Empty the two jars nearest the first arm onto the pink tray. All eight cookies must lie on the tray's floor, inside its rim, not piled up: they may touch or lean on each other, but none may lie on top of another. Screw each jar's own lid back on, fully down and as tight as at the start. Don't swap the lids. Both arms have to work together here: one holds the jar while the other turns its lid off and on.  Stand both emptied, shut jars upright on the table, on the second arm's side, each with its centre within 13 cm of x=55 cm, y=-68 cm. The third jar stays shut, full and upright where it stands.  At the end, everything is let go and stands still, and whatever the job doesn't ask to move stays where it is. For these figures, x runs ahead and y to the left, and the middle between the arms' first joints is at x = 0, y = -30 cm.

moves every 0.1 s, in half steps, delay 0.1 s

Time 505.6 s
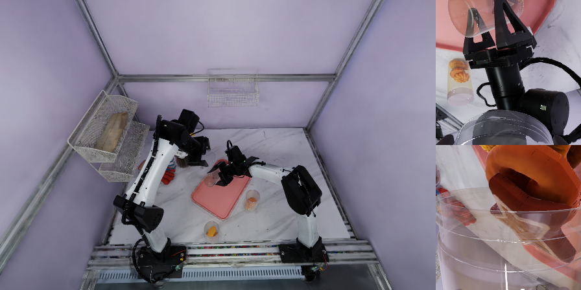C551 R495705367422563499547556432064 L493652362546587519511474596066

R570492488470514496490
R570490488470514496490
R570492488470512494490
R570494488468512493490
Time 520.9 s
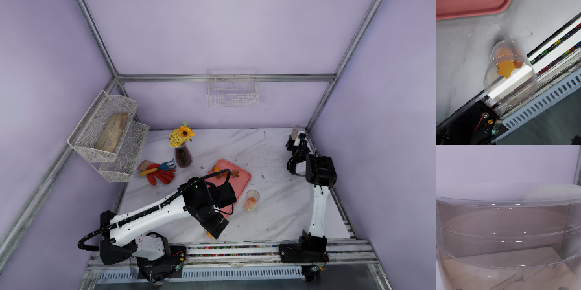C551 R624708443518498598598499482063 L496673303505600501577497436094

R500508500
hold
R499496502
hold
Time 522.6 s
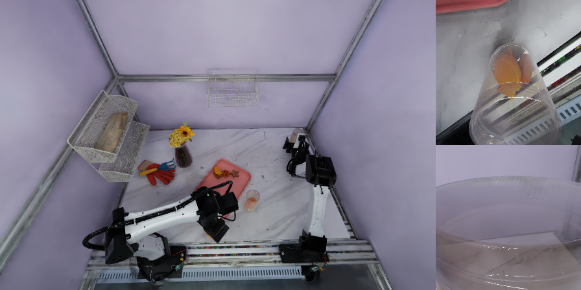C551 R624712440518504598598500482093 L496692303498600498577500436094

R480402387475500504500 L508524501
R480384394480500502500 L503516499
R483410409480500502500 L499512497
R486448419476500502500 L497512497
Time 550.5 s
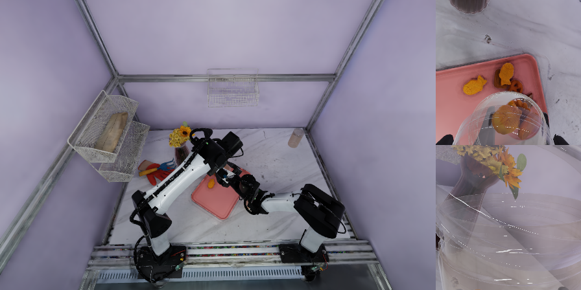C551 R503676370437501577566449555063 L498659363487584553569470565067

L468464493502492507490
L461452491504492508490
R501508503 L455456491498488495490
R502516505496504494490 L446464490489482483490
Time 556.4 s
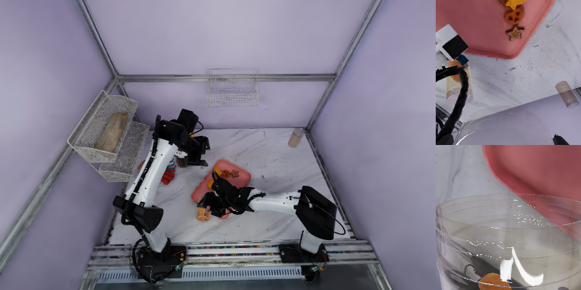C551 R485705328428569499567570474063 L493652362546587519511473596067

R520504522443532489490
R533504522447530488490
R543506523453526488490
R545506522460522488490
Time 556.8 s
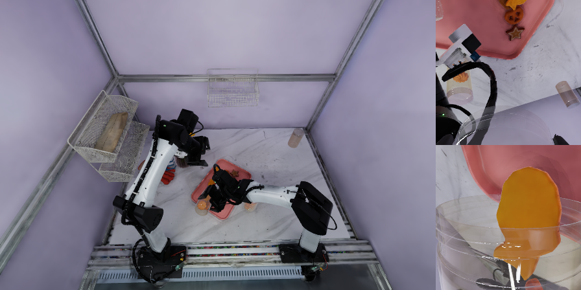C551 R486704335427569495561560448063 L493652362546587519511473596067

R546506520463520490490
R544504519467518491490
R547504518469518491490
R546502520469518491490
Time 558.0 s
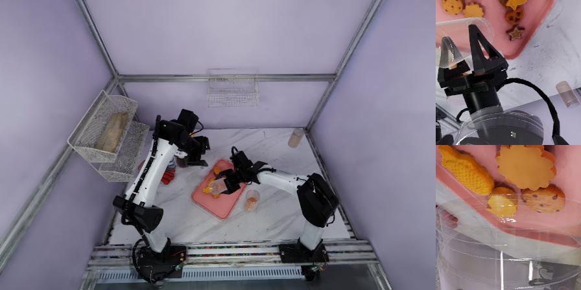C551 R503701354427569495540536416063 L493652362546587519511473596067

R540480495486496493490
R533452478506478496490
R521436469533462503490
R517426470554454510490
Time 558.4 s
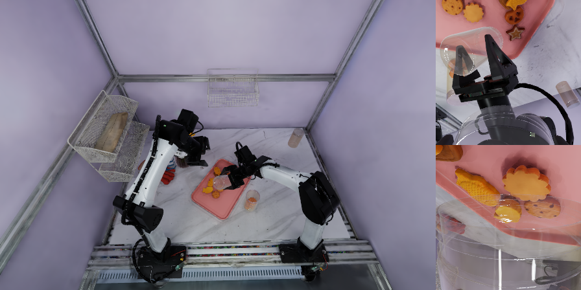C551 R508699358428570494540534415063 L493652362546587519511473596067

R512428485576452518490
R507442498592452521490
R504466514608456518490
R498474529621462516490
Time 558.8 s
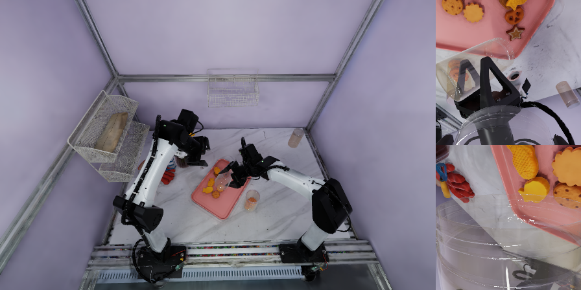C551 R508689357422563503551565443063 L493652362546587519511473596067

R496470543632470510490
R491458552642476506490
R487448555647484498490
R489446557649490490490
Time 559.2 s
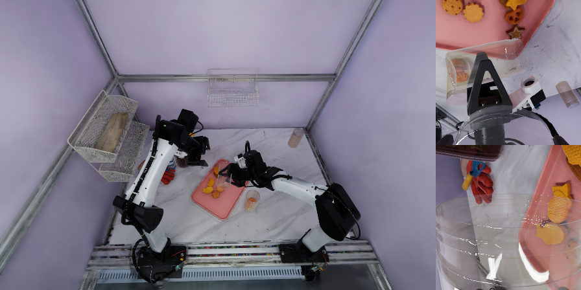C551 R508689362418552523553585497063 L493652362546587519511473596067

R493444557649498477490
R497442558648504470490
R498444554643510458490
R501452551640516451490
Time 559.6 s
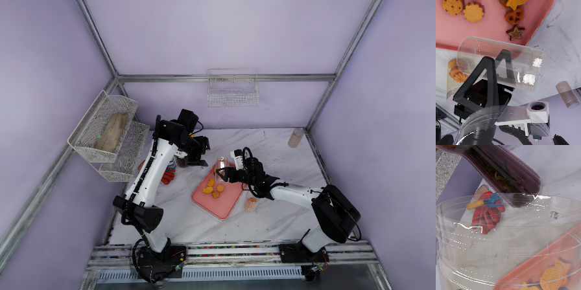C551 R505684368420535549558562553063 L493652362546587519511473596067

R505466542625522444490
R509476535613526442490
R511476518602522442490
R509472503595520444490
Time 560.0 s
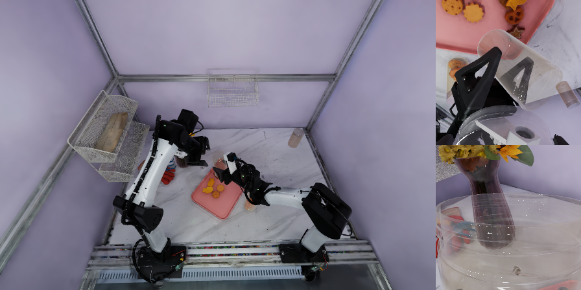C551 R503679373429517568570506571063 L493652362546587519511473596067

R508476488583514450490
R507478479571510455490
R508484482552508465490
R509490486538508475490
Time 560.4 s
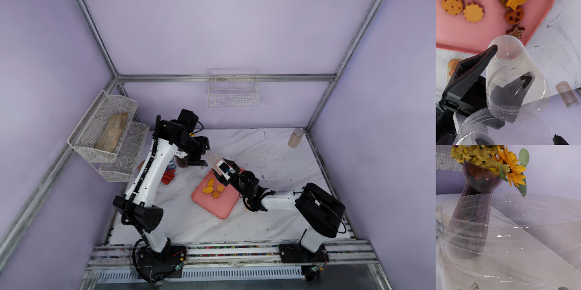C551 R502676371434504575568463563063 L493652362546587519511473596067

R509496492522508484490
R510506497512506489490
R510512497504506493490
R510516497500504494490
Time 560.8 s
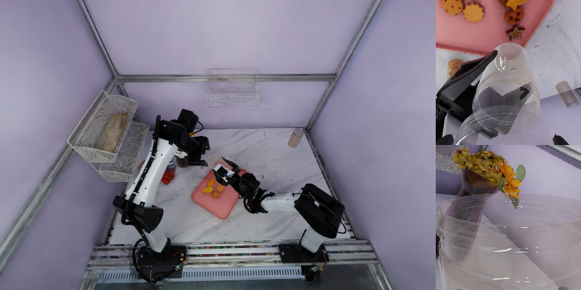C551 R502673370435498576566450556063 L493652362546587519511473596067

R508518496498504495490
R508518496
R505514498
R503510497
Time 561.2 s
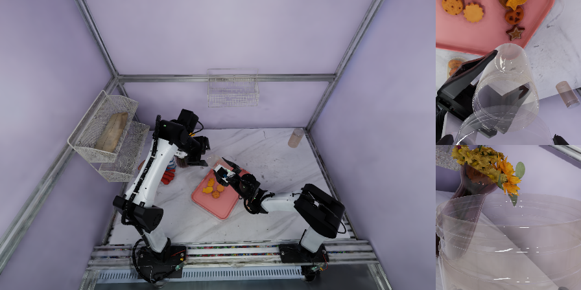C551 R503674370436499577566449555063 L493652362546587519511473596067

R501504498
hold
hold
hold
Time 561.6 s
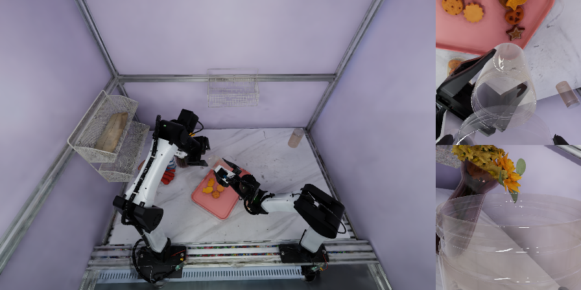C551 R503675370436500577566449555063 L493652362546587519511473596067

L504508501
L508516503499500497490
L514532507500500494490
L521538512503502491490
L525530513508502490490
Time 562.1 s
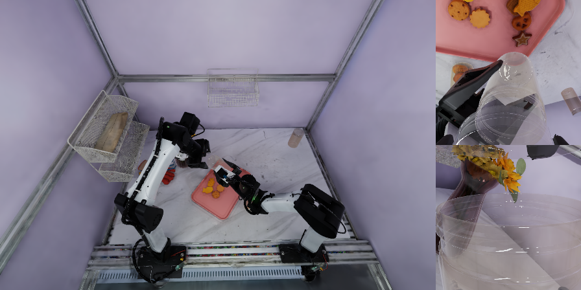C551 R503675370436500577566449555063 L493659362544588515511478597067

L531514515513502487490
R498492499 L531502513513500487490
R498484499504498506490 L530504510510500491490
R498478499506498508490 L525504508504498493490
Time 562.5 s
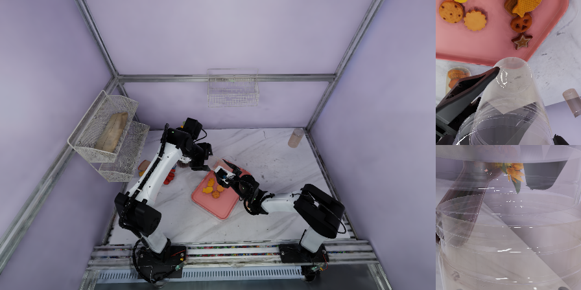C551 R504678370437504578565448555063 L495664364547587517512475596067

R497478501506498508490 L518506504
R497482501504500506490 L508502503
R501490503 L503498503
R501492503
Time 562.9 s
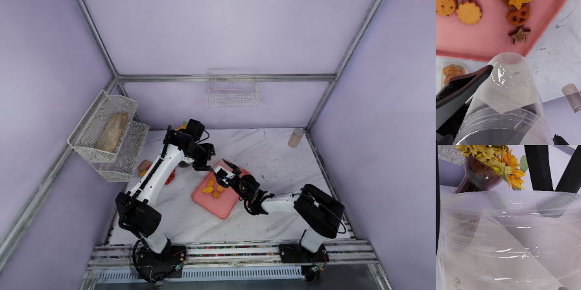C551 R503676369436502577565449556063 L498665364549585517512474596067

R501492503
R501492503
R501492503
R499492502
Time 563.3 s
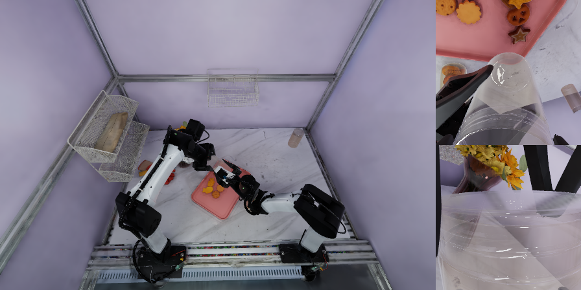C551 R503676369436502577565448555063 L498665364549585517511474596067

R499492502
R499492502
R499494502
R498494499
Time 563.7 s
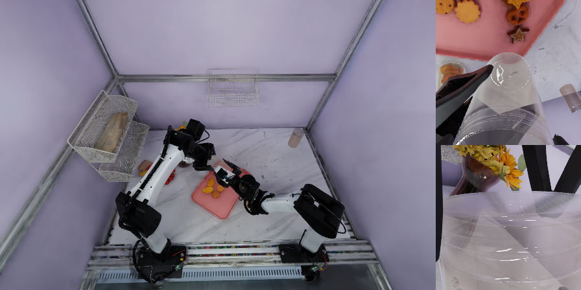C551 R503676370437501577566449555063 L498665365549585518510474596067

R498494499
R498494499
R498496499
R498496499
R498496499
R498496499
R498496499
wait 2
L499502497507514504490
L499502497514526507490
L501500498531556515490
L500500500547580523490
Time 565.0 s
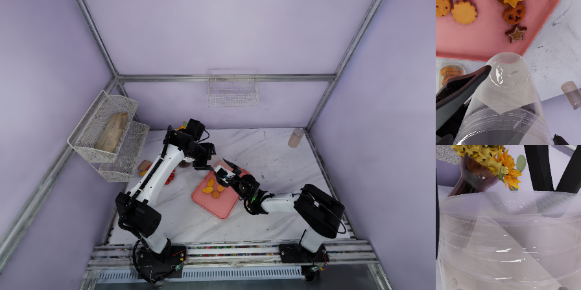C551 R503676370437501578566449554063 L499665365549585519516470594067

L500498500558602528490
L500496500567616534490
L501496498570624537490
L501498498571630539490
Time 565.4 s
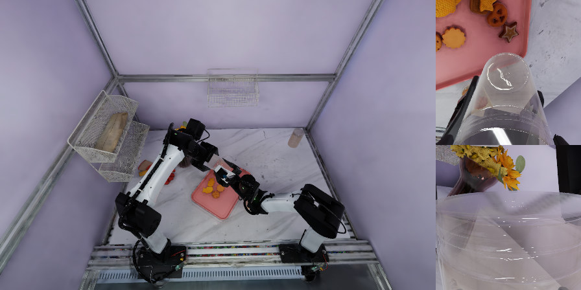C551 R503675370437501578567448554063 L499664365548585520557452567067

L501500498565622537490
R501506498 L499502497560616535490
R503508499 L499506497545592528490
R503508499 L499506497534572524490
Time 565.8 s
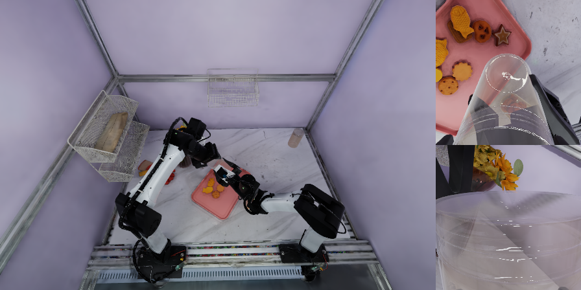C551 R503674370437499578567449554063 L499663365547586522586450512067

R503510499 L499506497521548518490
R503510499 L499508497513532513490
R503510499 L499508497505522510490
R503510499 L499508497504518508490
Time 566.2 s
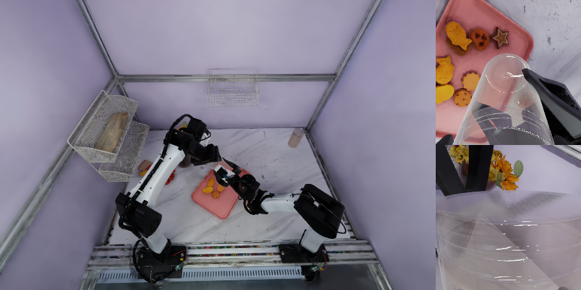C551 R503674370437499578567449554063 L499662365547586522588454491067

R501510498 L499508497504518508490
R501510498 L499508497504516508490
R501510498 L499508497504516508490
R501510498 L499508497504516508490
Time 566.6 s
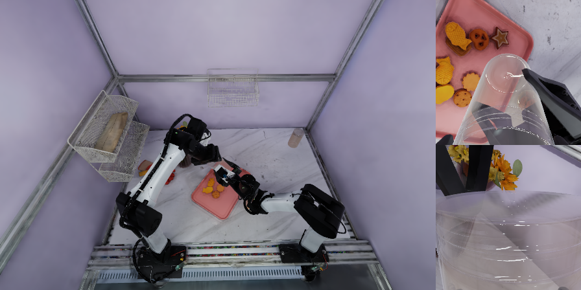C551 R503674370438499578568449553063 L499662365547586521588454490067

R499510497 L499506497504514506490
R496508494 L497506497504514506490
R496508494499494497490 L495504496504512506490
R496508494499494497490 L495504496504512506490
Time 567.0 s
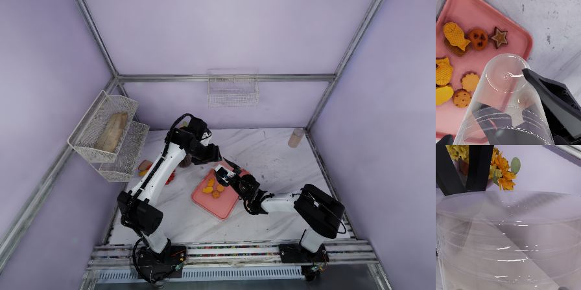C551 R504674370439499579568449553063 L500663365547586521588454489067

R496506494 L495504496504512506490
R494506494499494497490 L495504496506510506490
R494506494499494497490 L495502496506510506490
R494506494499494497490 L495502496504508506490
R494506494 L495502496504508506521
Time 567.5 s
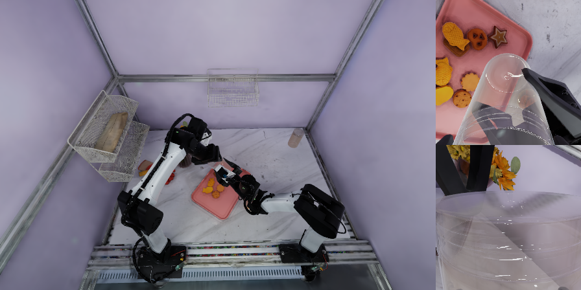C551 R504674370439499579568449553063 L500663365547586520588454488067

R493506496 L495502496504508506521
L500498500502500501515
R512496515501512503490 L513488513498484487500
R517494519501516503490 L518484517495476484500
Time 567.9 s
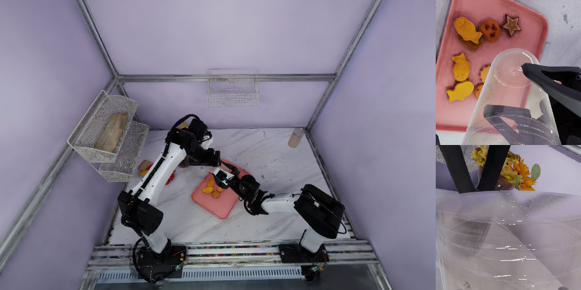C551 R501676367431501572561449560063 L496665362540590517590465473086

R519494519501518503490 L518484517496474482500
R517494519501516503490 L511474512493474483500
R514494515501514503490 L502466505493474485500
R511494512501510503490 L487450495491476489500
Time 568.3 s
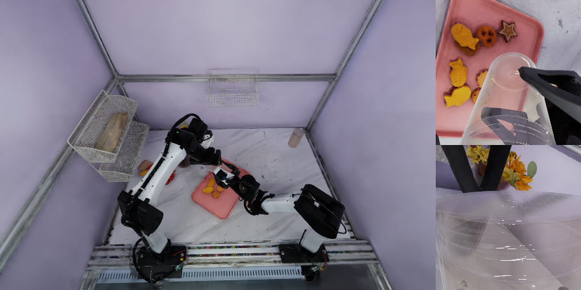C551 R502676368433501574563449558063 L498664364542589519589463473086

R506494508501506503490 L478436490491478490500
R516494514498506506490 L471436486488478492500
R530492523496506507490 L470450483486480493500
R565490550488512515490 L475472481482482496500
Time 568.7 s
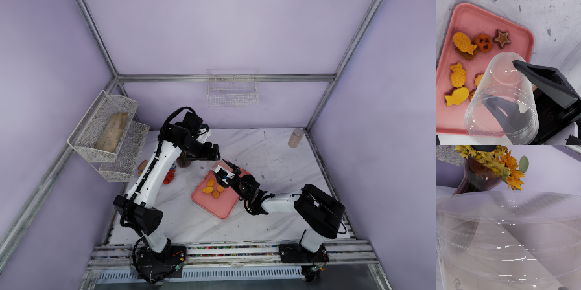C551 R504676370436501577566449555063 L495654363545586523588461473086

R595490569483516519490 L481484483480484497500
R617494578477518524490 L486490487482484496500
R619506577473516524490 L491492490484484497500
R616518574472514526490 L496510501481476500500
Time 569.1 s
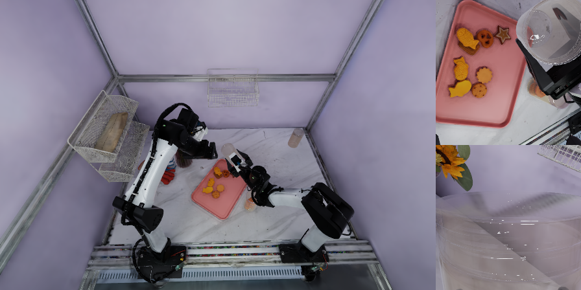C551 R521671384449498586579460546063 L493651362545587521588461474086

R611526572472512526490 L502522511478470501500
R610534574474514525490 L512560532471454511500
R607536575477514524490 L518590546465438522500
R606544579481516523490 L527612558467426529500
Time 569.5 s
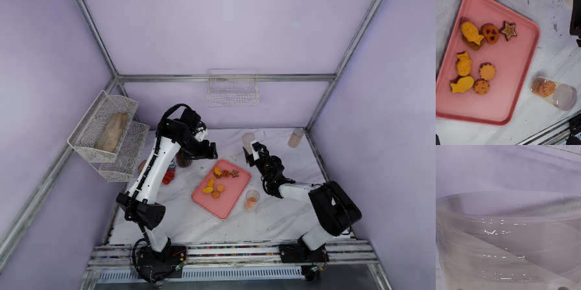C551 R544671398463500593590477536063 L493656363540590518591463481086

R602552584487516521490 L526620566474418533500
R604560585492518518490 L520618570484416535473
R605554583496518518490 L515616573490414535473
R605546581503518516490 L511614573497416533486
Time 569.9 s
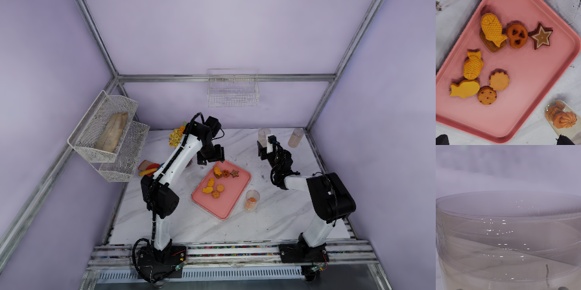C551 R566679412478504597597488522063 L500676371518598511598481508067

R607540581506520515490 L509610573503420533500
R605546581508520513490 L504594561509428529500
R604554580508520513490 L501578551512434525500
R577554560507514511490 L496552537512444519500
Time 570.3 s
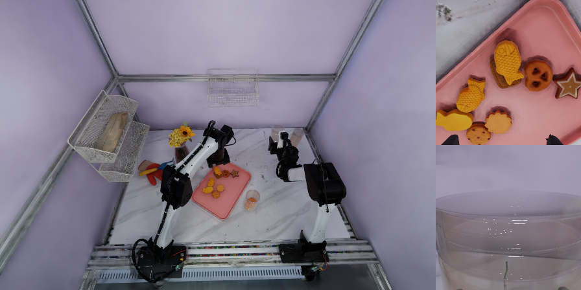C551 R586687425494502600600495506063 L503695379499599510595498531060

R553550544504508508490 L494532530513452513500
R527550526502504505490 L491514520510460508500
R512552519 L489504513509466505500
R502566511 L490502509507470504500
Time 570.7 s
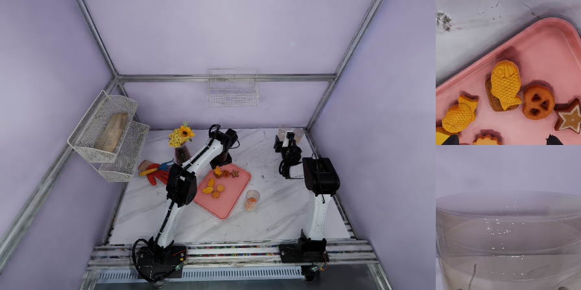C551 R597695432501500600600499499063 L504701383492599514591502541060

R498574506 L492502506505472504500
R496568505 L490502503503474503500
R495554502 L490502503503474503500
R495536502 L492504504501476503500
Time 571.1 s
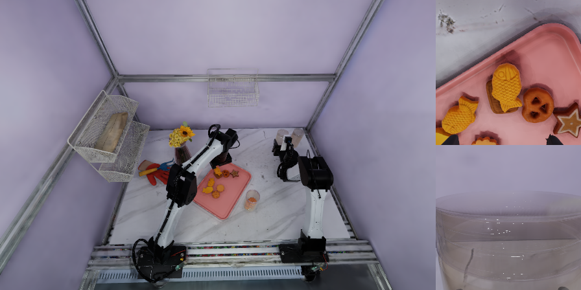C551 R597705433501501600600499499063 L504701383491598515590502543060

R495526502 L493504502501480503500
R495520502 L494504498499484502500
R495518502 L494502494497488501500
R495520502 L498500495498492499500
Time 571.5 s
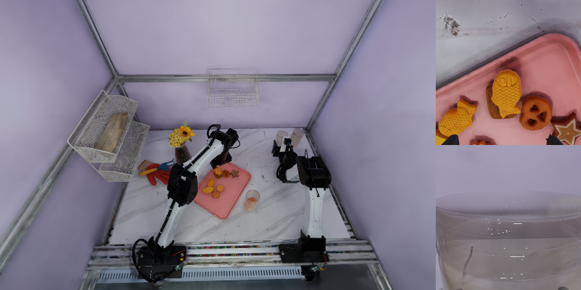C551 R597706433501499600600499499063 L503701384489598516587502550060

R495522502
R495524502
R496526501
R496524501
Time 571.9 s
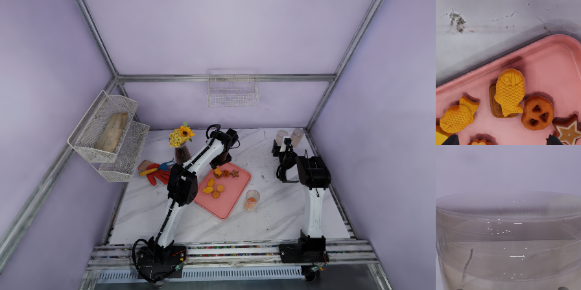C551 R597706433501498600600499499063 L503701384488598515585503552060

R496514499
R498504499
hold
hold
